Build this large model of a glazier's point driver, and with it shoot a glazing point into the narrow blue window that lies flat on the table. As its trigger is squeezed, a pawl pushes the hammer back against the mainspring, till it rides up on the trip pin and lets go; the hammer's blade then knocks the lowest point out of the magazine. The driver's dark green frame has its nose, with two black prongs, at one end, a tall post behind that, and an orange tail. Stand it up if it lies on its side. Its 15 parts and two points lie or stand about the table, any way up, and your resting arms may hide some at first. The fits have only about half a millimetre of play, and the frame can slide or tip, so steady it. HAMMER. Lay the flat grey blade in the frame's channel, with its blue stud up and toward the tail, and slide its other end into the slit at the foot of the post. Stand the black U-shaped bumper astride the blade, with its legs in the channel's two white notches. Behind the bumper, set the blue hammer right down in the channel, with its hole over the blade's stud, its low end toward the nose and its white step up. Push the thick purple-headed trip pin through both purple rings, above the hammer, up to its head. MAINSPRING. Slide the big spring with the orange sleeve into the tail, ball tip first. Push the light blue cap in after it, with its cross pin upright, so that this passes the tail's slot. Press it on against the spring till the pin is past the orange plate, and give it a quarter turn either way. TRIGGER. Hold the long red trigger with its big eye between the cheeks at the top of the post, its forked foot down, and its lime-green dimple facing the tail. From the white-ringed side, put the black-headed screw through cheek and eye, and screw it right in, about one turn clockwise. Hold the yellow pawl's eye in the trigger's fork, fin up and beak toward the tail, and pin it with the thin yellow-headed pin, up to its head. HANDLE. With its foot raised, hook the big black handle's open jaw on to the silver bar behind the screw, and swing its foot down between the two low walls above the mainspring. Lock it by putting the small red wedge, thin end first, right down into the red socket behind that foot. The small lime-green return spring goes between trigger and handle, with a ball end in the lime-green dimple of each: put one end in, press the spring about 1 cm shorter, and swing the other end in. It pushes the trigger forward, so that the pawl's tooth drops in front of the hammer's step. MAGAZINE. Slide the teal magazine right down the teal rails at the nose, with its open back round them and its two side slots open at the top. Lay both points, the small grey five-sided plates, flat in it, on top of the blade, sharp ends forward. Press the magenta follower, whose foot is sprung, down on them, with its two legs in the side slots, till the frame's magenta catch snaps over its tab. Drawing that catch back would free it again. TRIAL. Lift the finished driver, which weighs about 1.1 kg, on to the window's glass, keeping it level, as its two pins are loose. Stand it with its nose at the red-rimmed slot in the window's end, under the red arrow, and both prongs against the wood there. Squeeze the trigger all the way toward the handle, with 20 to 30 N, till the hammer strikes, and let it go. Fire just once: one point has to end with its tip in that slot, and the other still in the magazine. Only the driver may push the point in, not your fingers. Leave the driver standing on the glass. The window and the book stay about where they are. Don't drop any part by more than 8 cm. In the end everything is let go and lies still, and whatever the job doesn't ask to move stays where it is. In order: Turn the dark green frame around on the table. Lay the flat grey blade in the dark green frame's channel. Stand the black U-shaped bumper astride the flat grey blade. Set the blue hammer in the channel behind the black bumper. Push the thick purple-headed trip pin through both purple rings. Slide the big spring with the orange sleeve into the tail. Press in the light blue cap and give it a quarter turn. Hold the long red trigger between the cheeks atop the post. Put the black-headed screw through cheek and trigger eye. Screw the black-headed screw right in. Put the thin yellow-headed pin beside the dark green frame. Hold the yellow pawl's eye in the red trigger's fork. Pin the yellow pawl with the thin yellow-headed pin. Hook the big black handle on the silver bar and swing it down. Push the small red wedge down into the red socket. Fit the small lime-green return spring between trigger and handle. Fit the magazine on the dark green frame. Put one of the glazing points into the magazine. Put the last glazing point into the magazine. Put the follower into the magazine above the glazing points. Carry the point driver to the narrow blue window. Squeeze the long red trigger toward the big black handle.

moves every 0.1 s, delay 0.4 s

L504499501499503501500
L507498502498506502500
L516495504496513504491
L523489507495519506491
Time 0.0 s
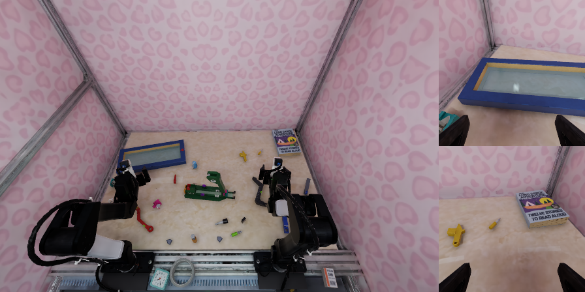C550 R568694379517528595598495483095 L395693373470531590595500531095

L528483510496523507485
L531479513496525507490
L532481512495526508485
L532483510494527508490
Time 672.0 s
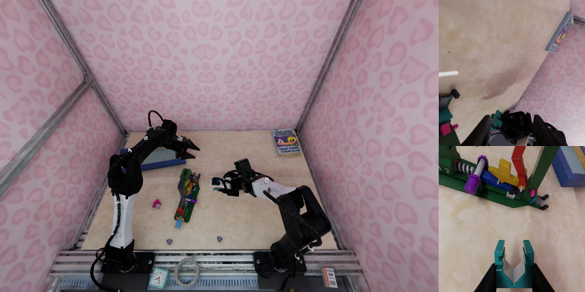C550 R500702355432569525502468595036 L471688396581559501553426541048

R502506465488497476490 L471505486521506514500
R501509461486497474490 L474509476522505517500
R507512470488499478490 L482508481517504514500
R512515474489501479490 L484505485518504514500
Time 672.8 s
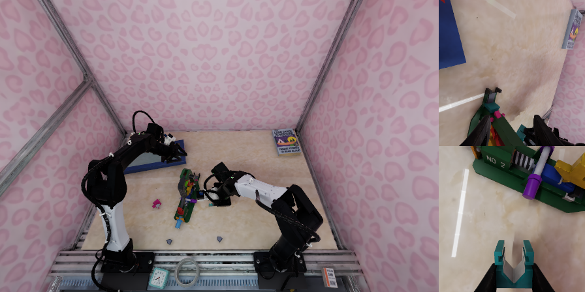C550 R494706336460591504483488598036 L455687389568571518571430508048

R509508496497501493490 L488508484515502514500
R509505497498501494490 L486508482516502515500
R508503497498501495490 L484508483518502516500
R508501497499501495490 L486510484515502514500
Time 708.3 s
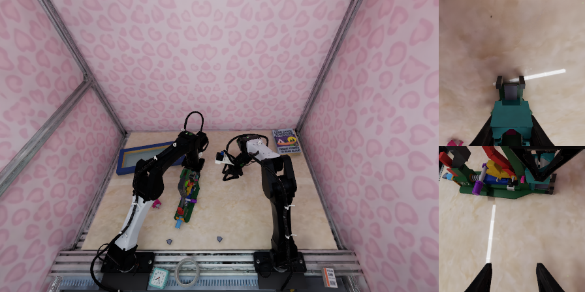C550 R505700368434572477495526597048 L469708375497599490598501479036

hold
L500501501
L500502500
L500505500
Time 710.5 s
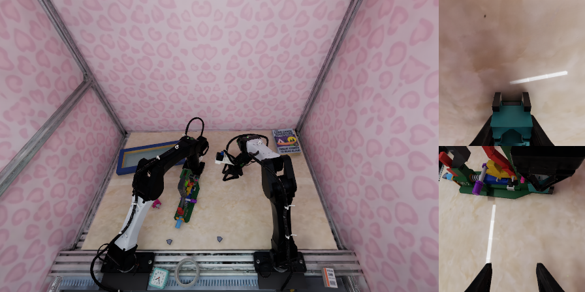C550 R505700368434572477495526597048 L468715375497600491598501479036

hold
hold
L500501499499500500514
L500501499499500500508
L500501499499500500507
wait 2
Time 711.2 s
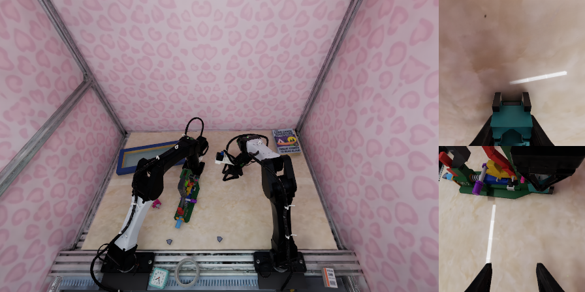C550 R505700368434572477495526597048 L468715375498600491598500479036

hold
hold
hold
hold
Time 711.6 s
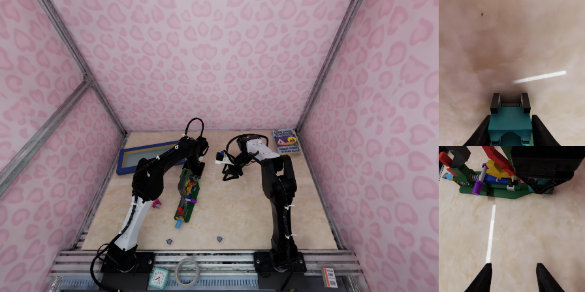C550 R505700368434572477495526597048 L468716375498600491598500479044

L500498501
hold
hold
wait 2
L499496501
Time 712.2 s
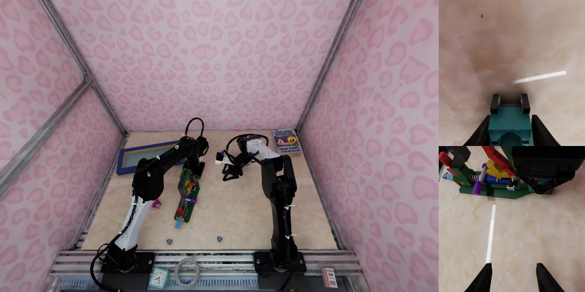C550 R505700368434572477495526597048 L469716375498600491598500479044

L499491501
L499482502
L498476502501500500500
L497474505503504500500
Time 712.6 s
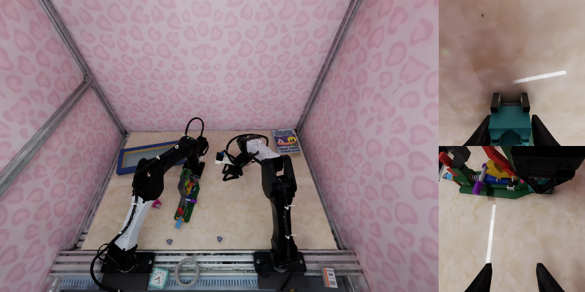C550 R505700368434572477495526597048 L469715375498600490598500479044

L495475505505507500500
L494473509509511500500
L493468513513515500500
L493459518518518498500
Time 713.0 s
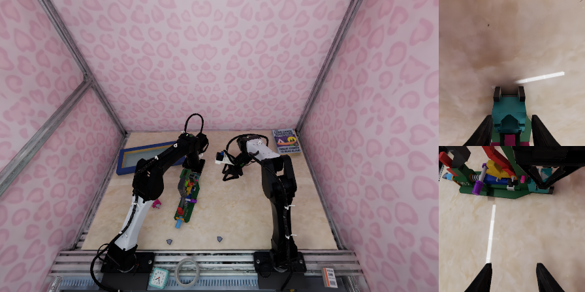C550 R505700368434572477495526597048 L469709377499600493598499479044

L493451522521519497500
L494448525523521496500
L495450527524521496500
L495453526524522496500
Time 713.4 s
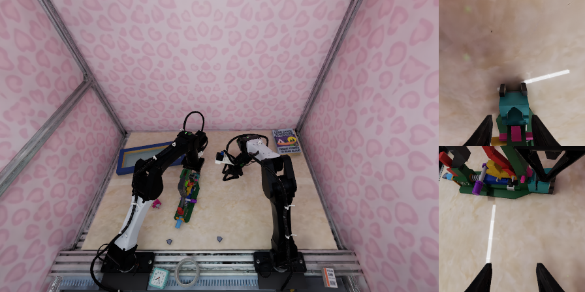C550 R505700368434572477495526597048 L467706378498600497595501468044

L496453527524523496500
L496452527525523496500
L496450527526524496500
L490457514525525497500
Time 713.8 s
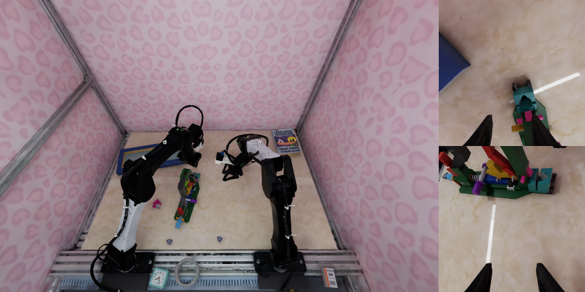C550 R505700368434572477495526597048 L465695383503599513587504451044

L484463502524526498500
L479470490522526500500
L479472488522527500500
L488474495521522499500
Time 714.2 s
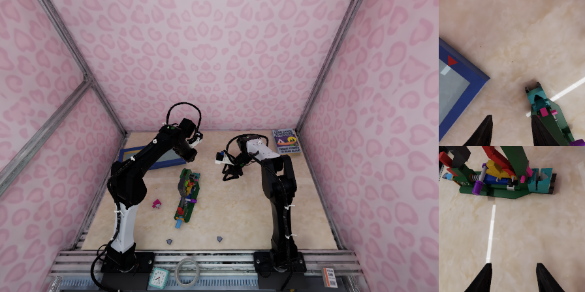C550 R505700368434572477495526597048 L461687388509596527575512435044

L487477494520522499500
L485479491520523500500
L487481491517520499500
L485479489518521500500
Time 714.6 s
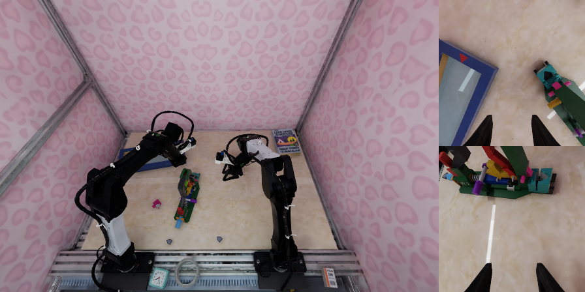C550 R505700368434572477495526597048 L450685379513593534558520421044

L485479488520523500500
L487483489517520500500
L486484487517521500500
L486486486519523500500
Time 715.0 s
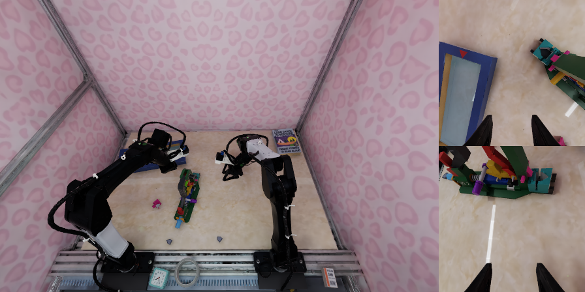C550 R505700368434572477495526597048 L443684374517591538543528414044

L488490485517520500500
L491494485516519501500
L497495490516518500500
L497500489515517500500
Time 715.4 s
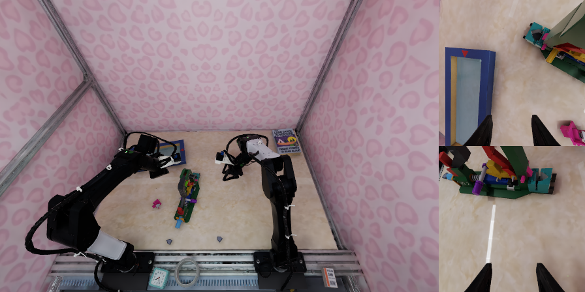C550 R505700368434572477495526597048 L435684366522588542527535410044

L497499491514515500500
L500495495514513499500
L502493499514511499500
L503494500513510498500
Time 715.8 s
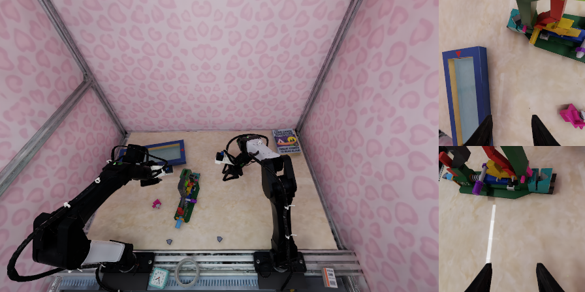C550 R505700368434572477495526597048 L429687358526587543513541410044

L503494501512508498500
L502494501511507498500
L503493501511507498500
L502493501510507498500
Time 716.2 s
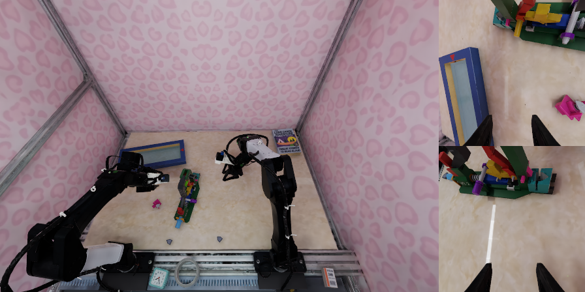C550 R505700368434572477495526597048 L427690354529585544504545411044

L503493502510506498500
L504492504509505497500
L505491505509504497500
L506490506509503497500
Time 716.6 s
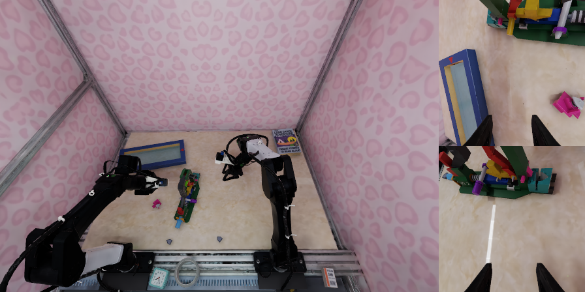C550 R505700368434572477495526597048 L426691353530584545500547412044

L506491506508502497500
L506491506508502497500
L505491506507502498500
L504493505505502498500
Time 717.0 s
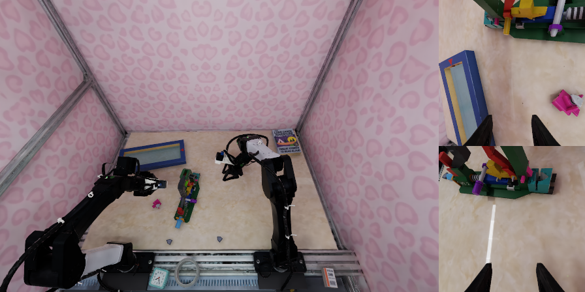C550 R505700368434572477495526597048 L426691352531584545498548412044

L503496503503501499500
hold
hold
hold
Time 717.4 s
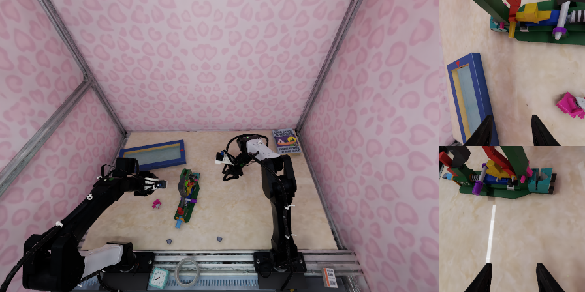C550 R505700368434572477495526597048 L427690353533581549498552415044

hold
R497498491502502498500
R493496481504504496500
R491491470507507494500
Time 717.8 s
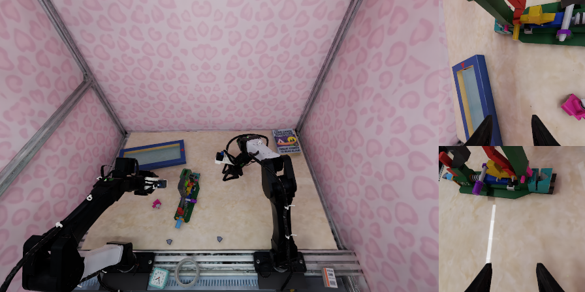C550 R505700368434572477495526597048 L427689354534579550497554416044

R487481468512508494500
R487477471515510494500
R488480475515512493495
R489485476513513492495
R489487475513514492500
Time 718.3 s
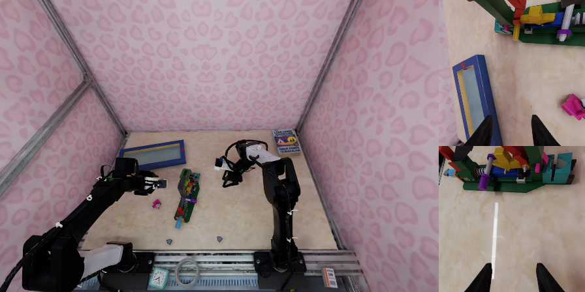C550 R504701356437575479500527596048 L427689354534579550497554416044

R492490488510511495500
R493489488511512495500
R492488485511513494500
R492488474512514493500
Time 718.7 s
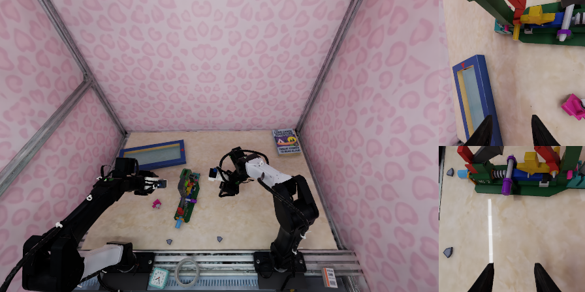C550 R500697342443582491508517598044 L427689354534579550497554416044

R492486483511511496500
R493486487511513496500
R493488486511515495500
R492488476512516494500
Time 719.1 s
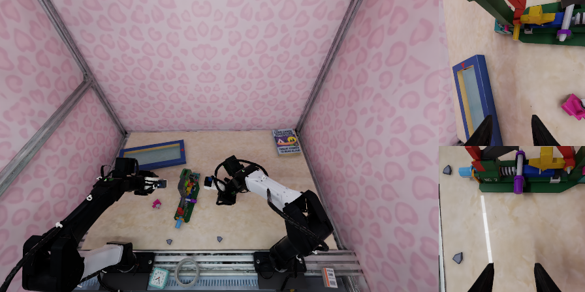C550 R498695332450586500516509598044 L427689354534579550497554416044

R493487484511513497500
R496487487511515497495
R497488484511517495495
R494487474511517494500
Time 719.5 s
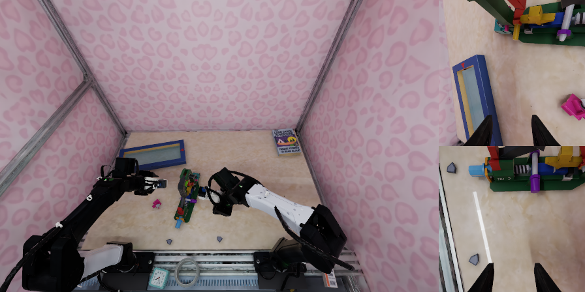C550 R495692322456589509522500598044 L427689354534579550497554416044

R496486484510514497500
R492484490510516498500
R485482489510517498500
R480484485509514499500
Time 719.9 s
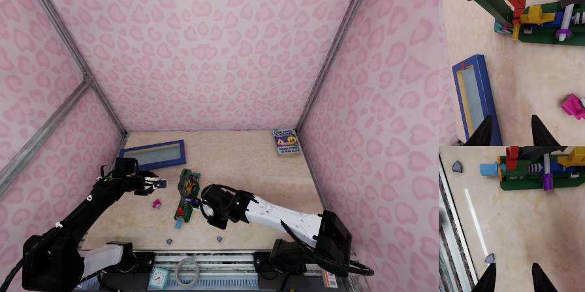C550 R493691310465592518527492596040 L427689354534580550497554416044

R472495490505512498500
R468503500501511497500
R462506504499509497500
R458508503497506498500
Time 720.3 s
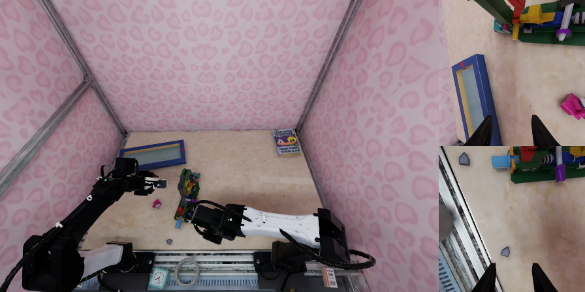C550 R489690301473593526533484593040 L427689354534580550497554416044

R456509502495505498500
R455511501493503498500
R454513499492502497500
R456514497492502497500
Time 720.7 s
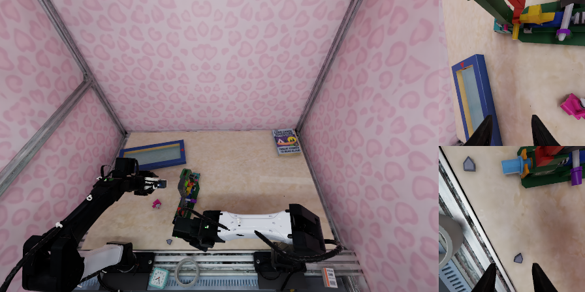C550 R481694300484595525538483591040 L427689354534580550497554416044

R456514497491502497500
R471508499494502498500
R474507499494501498500
R476505499495501498500
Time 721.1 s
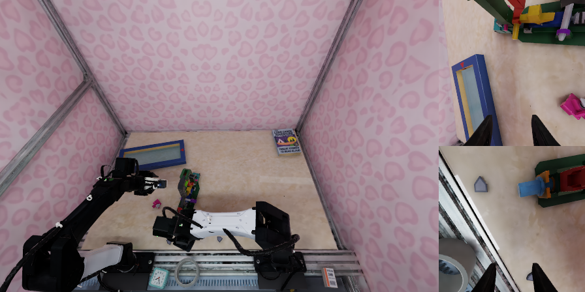C550 R467700299490598517538488592040 L427689354534580550497554416044

R473506500495501498500
R476509500495501498500
R483508500496501497500
R488504501497501498500
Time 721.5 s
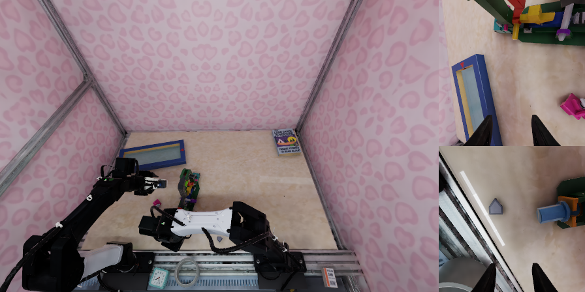C550 R459704298494599511538492592040 L427689354534580550497554416044

R489502501498501499500
R490501501498501499500
R489501502
R489503502498501499500
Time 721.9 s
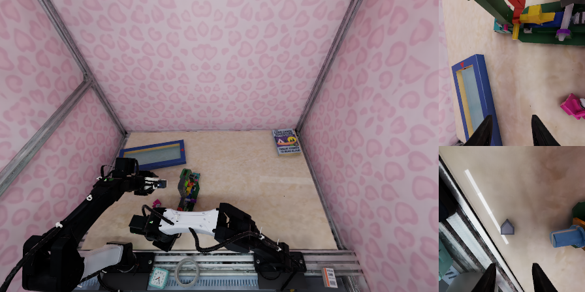C550 R451708298497600506538495592040 L427689354534580550498554416044

R490503502
R490503502498501499500
R494502502
R496500503
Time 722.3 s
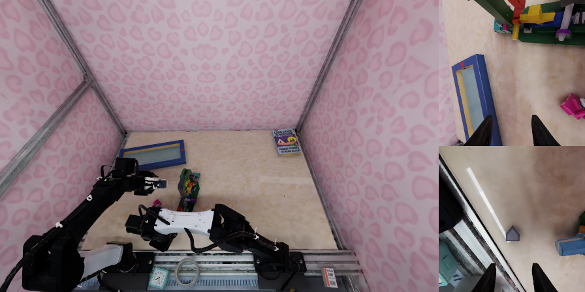C550 R448709297499600504538497592040 L427689354534580550498554416044

R498499503
R496499504
R496499504
R495499504
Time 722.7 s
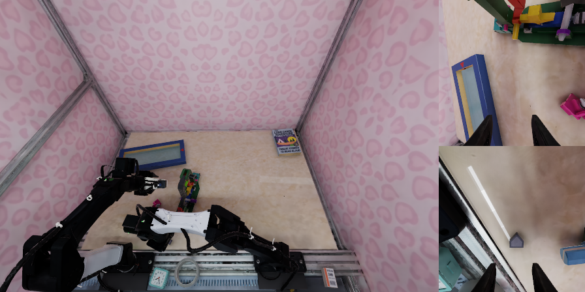C550 R447710297501600502538498592040 L427689354534580550498554416044

R496500503
R497500502
R498500501
hold
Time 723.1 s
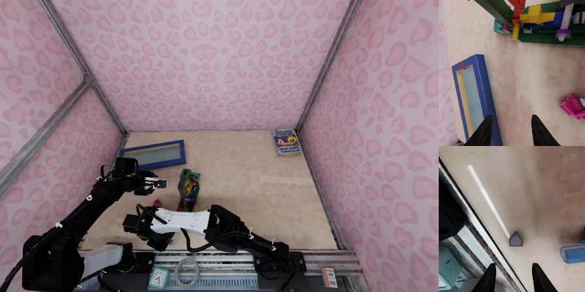C550 R447709297501600501539499592040 L427689354534580550498554416044

hold
hold
hold
R500502501
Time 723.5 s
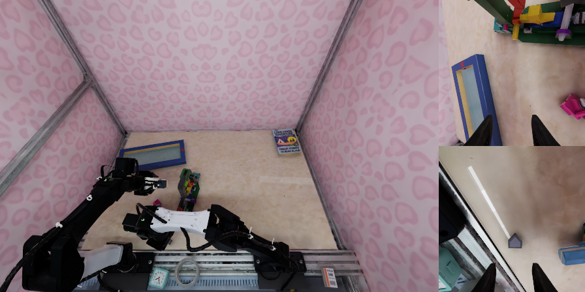C550 R446709297500600501539499592039 L427689354534580550498554416044

R501504501
R501509501500501501500
R503513501
R504517501500502500500
R502514501
R500510501
R499509500
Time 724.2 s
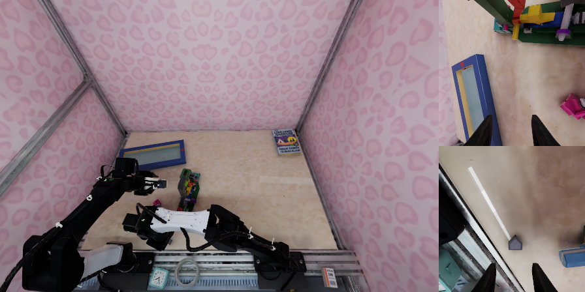C550 R446712298500600501539499592040 L427689354534580550498554416044

R500509500
R502511500
R503510500
R503510500
